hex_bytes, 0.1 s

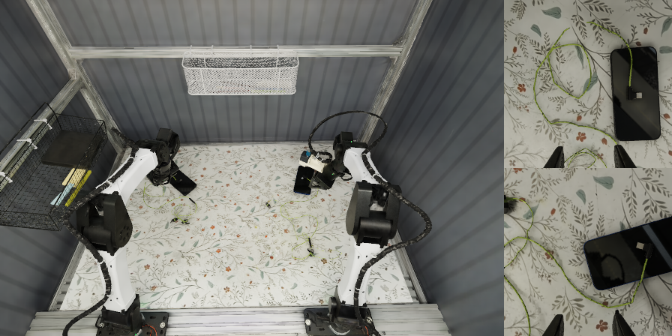R 226 776 567, -40 89 21, 52 4 85, 37. L -347 750 573, -32 90 30, 70 1 72, 37. Camera 882, -1 77 64, 100 1 0

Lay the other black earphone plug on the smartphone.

7FD8028098008008009A580080080080080080098A
